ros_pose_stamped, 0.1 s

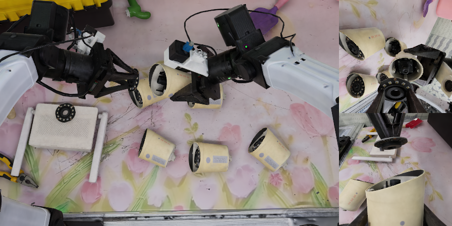R 319 50 116, -10 85 -52, 99 5 -10, 63. L 310 147 162, 8 -76 -65, 34 -59 73, 33. Camera -5 2 861, 33 8 -94, 3 -100 -7
right_pose: {position: {x: 0.3193, y: 0.0495, z: 0.1164}, orientation: {x: -0.617, y: -0.615, z: -0.304, w: 0.386}}
right_gripper: {position: 0.0627}
left_pose: {position: {x: 0.3102, y: 0.1471, z: 0.1623}, orientation: {x: 0.892, y: 0.172, z: -0.033, w: 0.417}}
left_gripper: {position: 0.0326}

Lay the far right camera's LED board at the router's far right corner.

right_pose: {position: {x: 0.3182, y: 0.0128, z: 0.1282}, orientation: {x: -0.643, y: -0.617, z: -0.288, w: 0.351}}
right_gripper: {position: 0.0218}
left_pose: {position: {x: 0.2976, y: 0.1690, z: 0.1635}, orientation: {x: 0.905, y: 0.211, z: -0.035, w: 0.368}}
left_gripper: {position: 0.0000}
